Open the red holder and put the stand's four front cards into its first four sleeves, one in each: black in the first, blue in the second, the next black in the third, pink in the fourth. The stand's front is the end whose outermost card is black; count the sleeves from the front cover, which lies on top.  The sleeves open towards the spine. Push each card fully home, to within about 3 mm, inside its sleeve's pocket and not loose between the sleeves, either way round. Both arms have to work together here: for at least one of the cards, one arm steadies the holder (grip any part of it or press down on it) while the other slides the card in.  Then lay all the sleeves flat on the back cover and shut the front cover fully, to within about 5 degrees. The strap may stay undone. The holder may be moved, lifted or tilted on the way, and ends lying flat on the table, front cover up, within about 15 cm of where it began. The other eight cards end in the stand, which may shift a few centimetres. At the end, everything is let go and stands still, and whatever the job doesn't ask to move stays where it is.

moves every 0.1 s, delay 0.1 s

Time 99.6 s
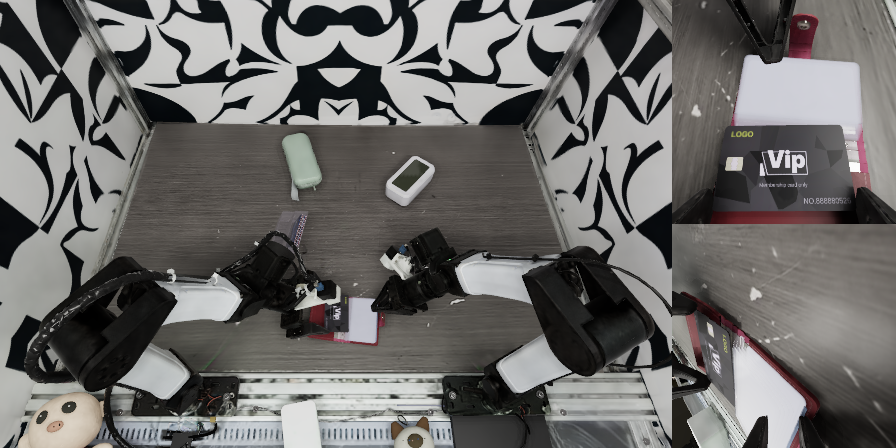C559 R525706318431571487571570509018 L497704317575566500499500400084

R502510495497500496500
R502510495497500496500
R502510495497500496500
R502510495497500496500
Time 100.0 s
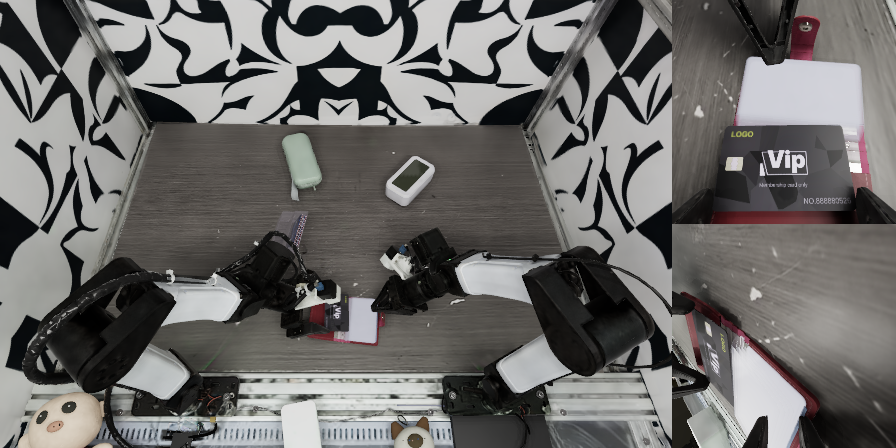C559 R525706318431571487571570509018 L497704317575566500500501400084

R502510495497500496500
R502510495497500496500
R502510494497500496500
R502510495497500496500
R502510495497500496500 L499501498
R502510495497500496500 L500501497500501500500
R502510495497500496500 L501501496
